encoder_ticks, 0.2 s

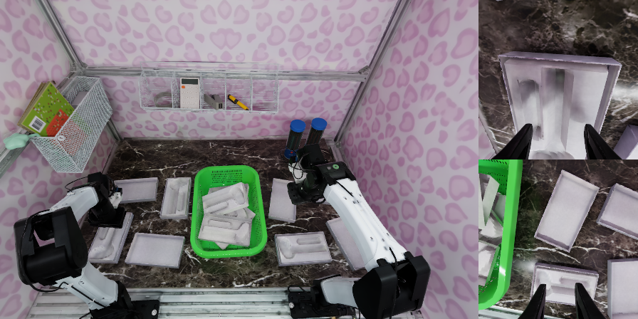R joints 10 76 73 -67 -1 0, 282 -250 207, 32 6 -95, 18 -98 0, 28. L joints 17 97 59 -47 -9 20, 283 414 49, 3 17 -99, -4 -98 -17, 53. Camera -109 -32 876, 64 -4 -77, -5 -100 1
2156,2914,2880,1280,2039,2046,28,2240,3153,2725,1509,1948,2272,53

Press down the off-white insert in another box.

2156,2914,2880,1280,2039,2046,29,2241,3168,2715,1541,1914,2282,54
